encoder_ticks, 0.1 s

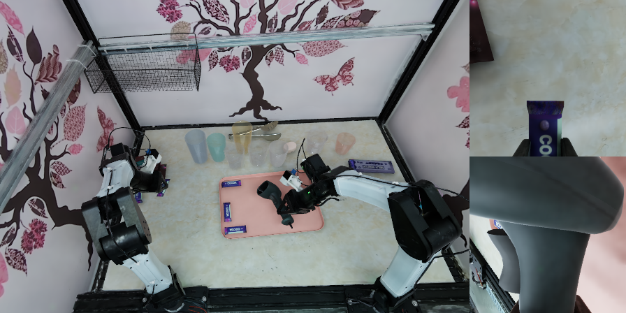R joints 28 103 61 -33 -42 14, 262 -41 73, -13 69 -71, 27 -67 -69, 34. L joints 24 100 72 -51 26 29, 349 390 101, 33 -31 -89, -15 -95 28, 22. Camera -120 76 886, 60 5 -79, 2 -100 -5
2364,3217,2745,1670,1572,2209,34,2316,3190,2869,1464,2340,2374,22

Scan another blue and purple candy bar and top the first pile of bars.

2364,3217,2745,1670,1572,2209,0,2344,3212,2882,1518,2266,2322,12
